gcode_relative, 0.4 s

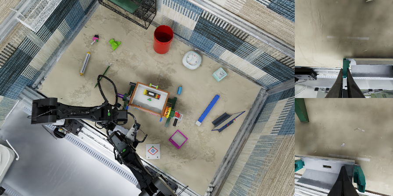R 110 -41 22, 29 19 -94, 7 -98 -17, 0. L 104 87 40, -26 0 -97, 5 -100 -1, 8. Camera 163 -126 1189, 16 9 -98, 53 -85 0

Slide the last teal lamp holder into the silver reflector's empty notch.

T2 G91 G1 X0.9 Y-7.9 Z0.0 A0.0 B0.0 C0.0 S0.0
